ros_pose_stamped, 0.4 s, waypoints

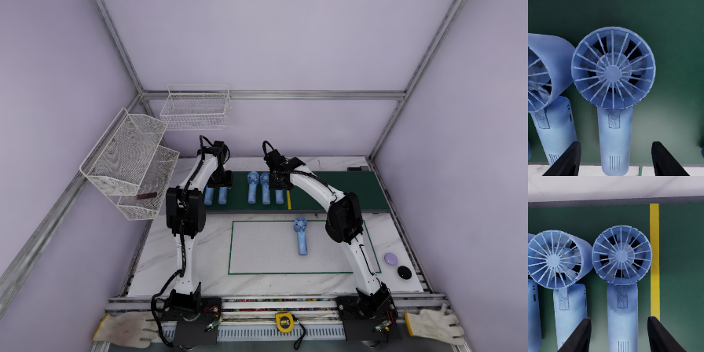R 468 -17 104, 41 3 -91, 0 -100 -3, 50. L 467 239 98, 15 -1 -99, 0 -100 1, 57. Camera -118 64 894, 63 -1 -78, -1 -100 1
right_pose: {position: {x: 0.4683, y: -0.0167, z: 0.1041}, orientation: {x: -0.978, y: 0.003, z: -0.209, w: 0.015}}
right_gripper: {position: 0.0498}
left_pose: {position: {x: 0.4671, y: 0.2391, z: 0.0985}, orientation: {x: 0.997, y: 0.002, z: 0.074, w: 0.004}}
left_gripper: {position: 0.0565}

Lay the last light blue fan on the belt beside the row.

right_pose: {position: {x: 0.4564, y: -0.0862, z: 0.1626}, orientation: {x: -0.978, y: -0.001, z: -0.208, w: 0.001}}
right_gripper: {position: 0.0507}
left_pose: {position: {x: 0.4172, y: 0.1852, z: 0.1529}, orientation: {x: 0.997, y: 0.002, z: 0.081, w: 0.002}}
left_gripper: {position: 0.0564}
